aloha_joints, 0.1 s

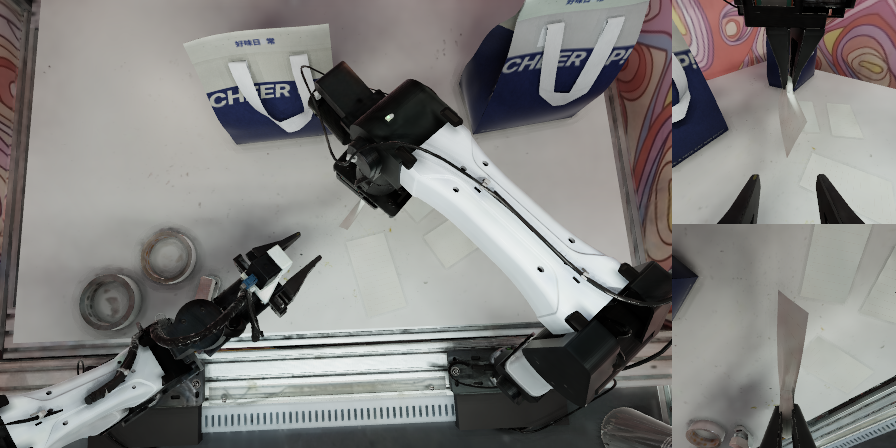R joints 39 108 99 -79 0 81, 283 -82 161, 2 2 -100, -68 -73 -3, 8. L joints -58 78 8 59 -7 -1, 200 23 136, 62 -76 -19, -77 -63 -1, 43. Camera 128 -26 773, 17 0 -99, -4 -100 -1
[-1.009, 1.356, 0.148, 1.024, -0.122, -0.009, 0.46, 0.673, 1.886, 1.725, -1.383, 0.006, 1.422, 0.09]

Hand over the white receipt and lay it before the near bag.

[-1.002, 1.435, 0.199, 1.048, -0.117, -0.008, 0.47, 0.728, 1.945, 1.860, -1.496, -0.001, 1.608, 0.00]
